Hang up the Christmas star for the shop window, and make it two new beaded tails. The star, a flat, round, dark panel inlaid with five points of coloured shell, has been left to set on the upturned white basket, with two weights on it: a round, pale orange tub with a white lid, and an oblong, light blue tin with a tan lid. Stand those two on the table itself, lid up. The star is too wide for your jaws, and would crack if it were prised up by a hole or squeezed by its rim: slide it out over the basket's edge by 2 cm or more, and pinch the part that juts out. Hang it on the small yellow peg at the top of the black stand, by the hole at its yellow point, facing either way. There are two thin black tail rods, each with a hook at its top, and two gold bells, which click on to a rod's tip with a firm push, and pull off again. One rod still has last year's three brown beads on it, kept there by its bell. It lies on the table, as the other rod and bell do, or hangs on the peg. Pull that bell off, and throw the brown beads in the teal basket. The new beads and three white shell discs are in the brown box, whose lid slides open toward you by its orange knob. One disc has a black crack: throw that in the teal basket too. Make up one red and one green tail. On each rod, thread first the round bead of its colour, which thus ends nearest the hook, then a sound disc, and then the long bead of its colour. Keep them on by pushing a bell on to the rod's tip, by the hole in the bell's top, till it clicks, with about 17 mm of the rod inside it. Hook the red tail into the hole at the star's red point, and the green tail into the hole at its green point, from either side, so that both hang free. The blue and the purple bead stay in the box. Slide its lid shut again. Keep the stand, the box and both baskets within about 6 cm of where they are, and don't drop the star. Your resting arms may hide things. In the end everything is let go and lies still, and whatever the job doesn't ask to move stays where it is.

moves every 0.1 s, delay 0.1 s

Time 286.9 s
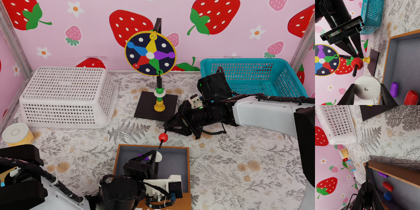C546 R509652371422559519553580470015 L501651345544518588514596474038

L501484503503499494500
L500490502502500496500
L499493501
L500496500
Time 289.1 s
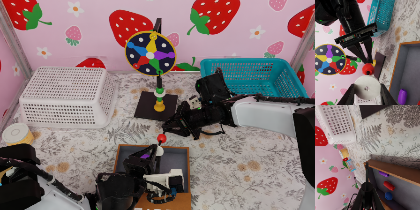C546 R508652370422559518553579469015 L502646346545511588521595477038

L500502500
L500503499
L500502499
hold
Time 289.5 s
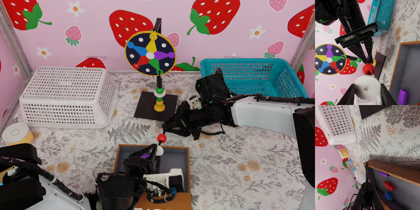C546 R508652371422560518553579468015 L502646346545511588521595477038

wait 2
R499500499 L500501500
R498500498
R496500497500499500490
R496501496
R496501495499498500490 L499500501
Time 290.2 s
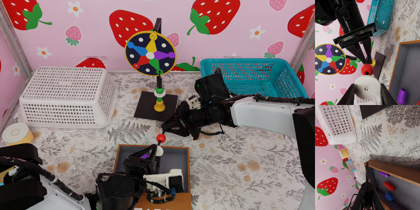C546 R507652370422559518553579469015 L502647346545512588521595477038

R497501496 L499501502
R497501496 L498500502500499500500
R496501495 L498500503
R495501494498499500490 L497500503
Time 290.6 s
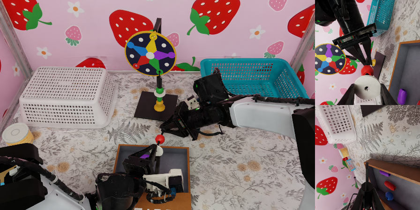C546 R506652370422560518553579469015 L502647346545511588521595477038

R494501494497499501490 L497500504
R495500494497499501490 L498500503
R497500496 L499500502
R499500497
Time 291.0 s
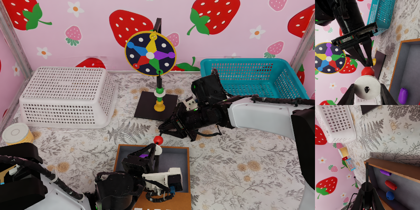C546 R505652369422560517553579469014 L501647347544511589521595477038

R499500497
R499500497
R499500497
R499500497
R499500498
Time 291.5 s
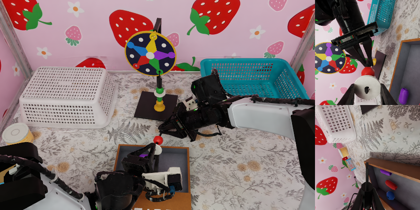C546 R505652369422560517553579468014 L501647347544511589521595477038

R499500497
R499500498
R499500498
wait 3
L501501505
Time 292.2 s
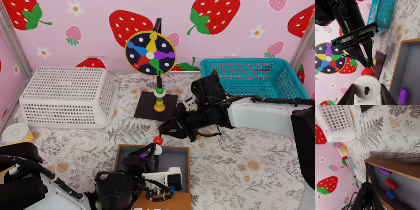C546 R505652368421560516553578468015 L501647347545511589521595477038

L503502511
L504503514499500500500
L506503515
L506502514499501500500
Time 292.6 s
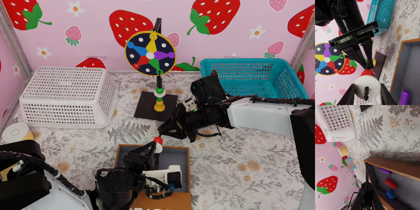C546 R505652368421560515553578468015 L501648349546512588521595477038

L505501510
L504502509
L505502509499500500500
L505502512
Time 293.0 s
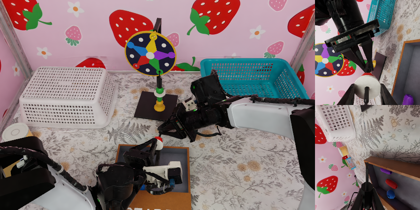C546 R505652368421559515553578468015 L502648352546512588521595476038

L505502512498500500500
L504501509
L503501506
L503501504
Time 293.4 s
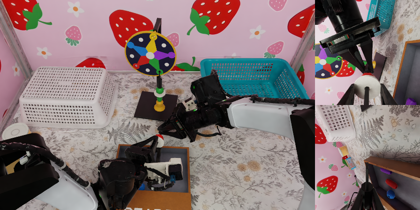C546 R505652368421559515553578468015 L502648354547513587520595475038

L503500504
L502500504
L502500504
L502500503
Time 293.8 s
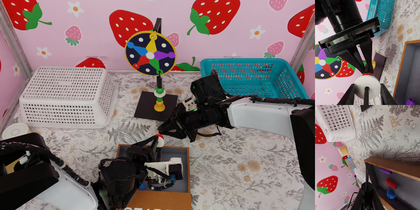C546 R505652368421559515553578468015 L503649355547514587520595475038

L502500502
hold
hold
hold
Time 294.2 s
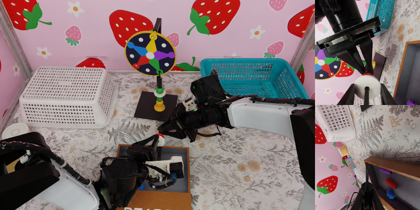C546 R505652368421560515553578468014 L503649355546514587521594474038

hold
L500500499501500500515
L500500499501500500515
L500499499501500500511
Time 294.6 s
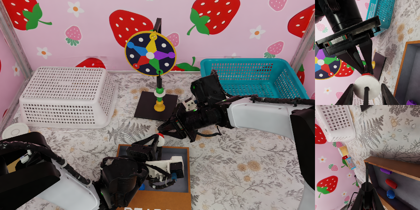C546 R505652368421560515553578468015 L503649355546514588520594474047

L500496499
L501496499
L501496499
L498494488
L495492477
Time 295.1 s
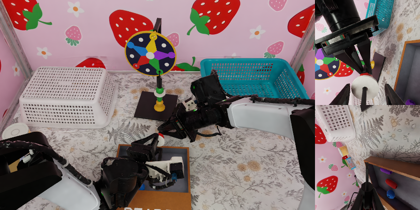C546 R505652368421560515553578468015 L503649355546514587520594474053

L491492468
L486490466
L484495472497497501500
L483500476495497503500
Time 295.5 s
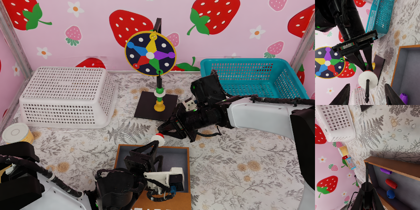C546 R505652368421560515553578468015 L503645346549512586521594475053

L483507485489496507500
L483514491485497511500
R516499500 L485520498482497514500
R531498500501501500490 L490522501480498515500
